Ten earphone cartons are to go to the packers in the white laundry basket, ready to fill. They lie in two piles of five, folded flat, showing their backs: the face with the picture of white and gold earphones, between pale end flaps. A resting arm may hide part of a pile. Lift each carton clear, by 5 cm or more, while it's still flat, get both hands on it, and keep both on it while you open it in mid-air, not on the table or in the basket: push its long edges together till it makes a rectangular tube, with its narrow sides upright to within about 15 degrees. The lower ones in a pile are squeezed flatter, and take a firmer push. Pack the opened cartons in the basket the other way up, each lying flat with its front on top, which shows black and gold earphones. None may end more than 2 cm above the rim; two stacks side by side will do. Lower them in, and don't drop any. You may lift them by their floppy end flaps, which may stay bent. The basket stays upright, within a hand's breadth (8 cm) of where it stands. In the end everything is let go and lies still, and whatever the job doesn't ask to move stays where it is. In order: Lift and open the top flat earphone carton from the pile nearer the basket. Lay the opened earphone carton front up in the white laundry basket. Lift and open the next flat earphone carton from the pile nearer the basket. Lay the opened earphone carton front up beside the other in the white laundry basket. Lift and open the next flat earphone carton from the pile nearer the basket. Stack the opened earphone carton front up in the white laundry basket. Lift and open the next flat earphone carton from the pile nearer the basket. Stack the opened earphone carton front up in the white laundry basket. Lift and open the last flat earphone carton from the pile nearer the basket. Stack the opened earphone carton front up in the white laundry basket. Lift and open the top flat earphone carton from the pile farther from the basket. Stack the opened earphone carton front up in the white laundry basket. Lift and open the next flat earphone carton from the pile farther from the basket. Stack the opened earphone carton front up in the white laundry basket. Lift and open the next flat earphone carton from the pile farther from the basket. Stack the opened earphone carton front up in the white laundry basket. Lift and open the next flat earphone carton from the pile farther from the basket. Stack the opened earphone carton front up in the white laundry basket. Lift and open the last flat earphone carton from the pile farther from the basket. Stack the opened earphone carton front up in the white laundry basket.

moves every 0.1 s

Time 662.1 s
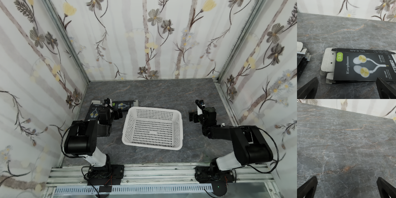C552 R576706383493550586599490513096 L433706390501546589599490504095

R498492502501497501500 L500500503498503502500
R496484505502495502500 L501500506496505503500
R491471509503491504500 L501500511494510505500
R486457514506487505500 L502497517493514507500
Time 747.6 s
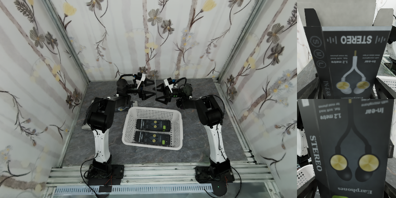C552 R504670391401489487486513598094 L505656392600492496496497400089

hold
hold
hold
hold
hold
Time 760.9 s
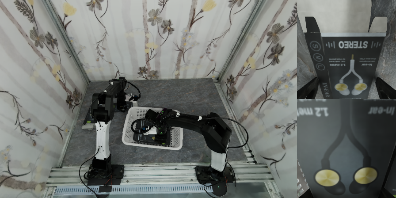C552 R511712337497600500511501599071 L446720403499600500512500401093

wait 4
L500497501
L500493501
L500493501
L500493502
L499493504
L499493506
L499493506
L500495503
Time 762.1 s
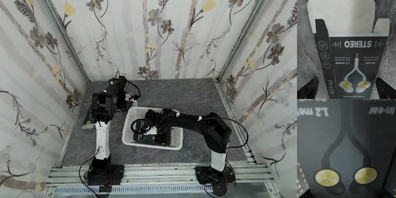C552 R512713337497600500511500599071 L446718405500600502511502401093

hold
L499500498
L499500498
L499500498
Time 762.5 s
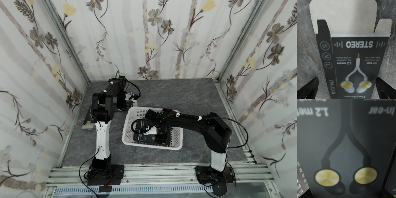C552 R512713337497600500511500599071 L446719405500600502511502401093

L499499497
L499498497
L499498497
L499499498
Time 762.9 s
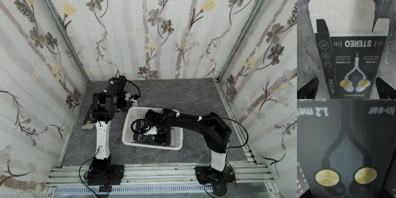C552 R512713337497600500511500599071 L446718405499600501511501401093

hold
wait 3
L499500498
L499500495
L499500495
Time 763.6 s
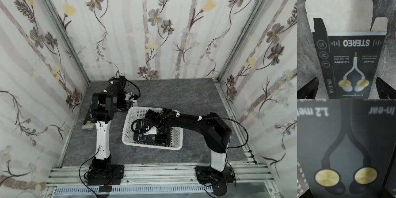C552 R512713337497600500511500599071 L446719404499600499511500401093

L499500496
L499498499
L500499500
L500501500
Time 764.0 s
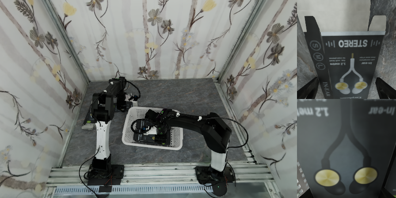C552 R512713337497600500511500599071 L446720403499600498511498401093

L500503501
L500503501
L500502501
L500502501
L500502501
L500502501
L500502501
hold
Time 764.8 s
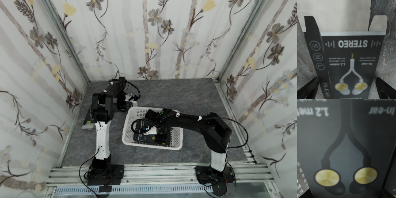C552 R512713337497600500511500599071 L446720403499600500511500401093

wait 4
L500497500
L500493499
L500493500
L500493501
L500493503
L499493505
L499493505
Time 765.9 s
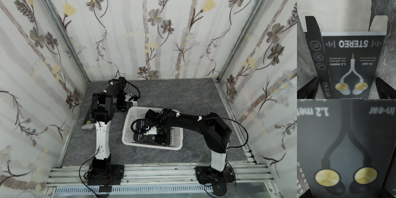C552 R512713337497600500511500599071 L446720404499600501511501401093

L500493505
L500495502
L500496501
L500496500
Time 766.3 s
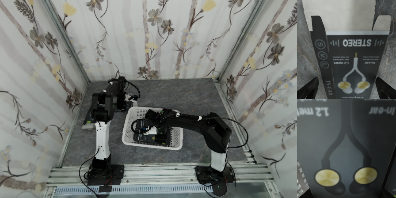C552 R512713337497600500511500599071 L446719404500600501511501401093

L500496500
L500496500
L500497499
L500499498
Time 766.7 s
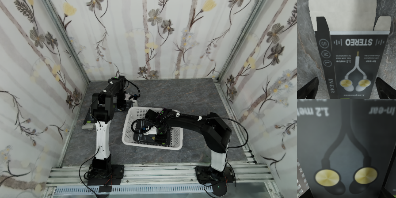C552 R512713337497600500511500599071 L446718405500600501511501401093

L500500498
hold
hold
hold
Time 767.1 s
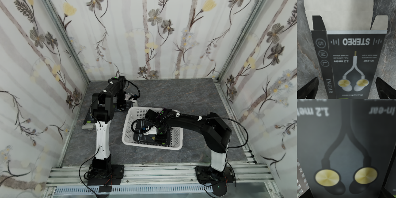C552 R512713337497600500511500599071 L446718404499600500511500401093

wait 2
L501500499
L501500496
L501501496
L501503496
L501504498
L501505499
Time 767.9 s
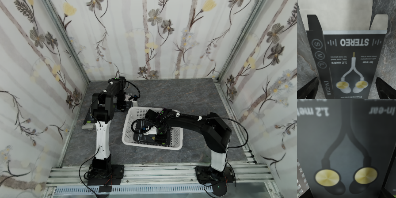C552 R512713337497600500511500599071 L446720404499600499511499401093

L501504499
L501502499
hold
hold
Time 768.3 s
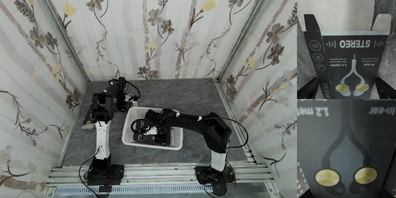C552 R512713337497600500511500599071 L446721403499600499511500401093

hold
hold
hold
hold
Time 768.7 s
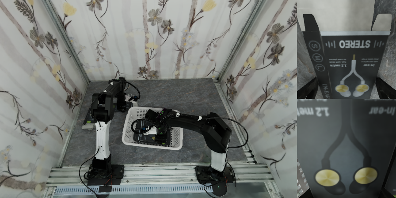C552 R512713337497600500511500599071 L446721403499600500511500401093

hold
hold
R500500500500500500514 L500498500500500500493
R500500500500500500510 L500498500500500500493
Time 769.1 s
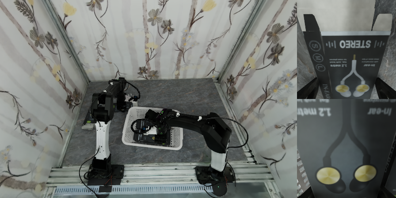C552 R512713337497600500511500599077 L446721403499600500511500401090

R500500500500500500506
hold
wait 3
R500490500
R500481500
